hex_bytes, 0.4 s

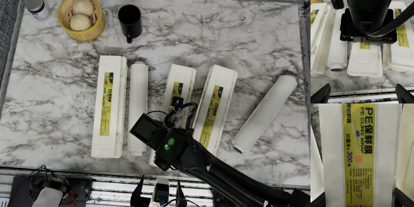R 47 704 63, 9 95 31, 97 -2 -23, 83. L 12 638 -88, 11 57 81, 99 1 -14, 93. Camera 780, 0 98 21, 100 0 0

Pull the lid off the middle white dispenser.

7EE8008167FD7D68264185347DCA0C6AB8A68FC000
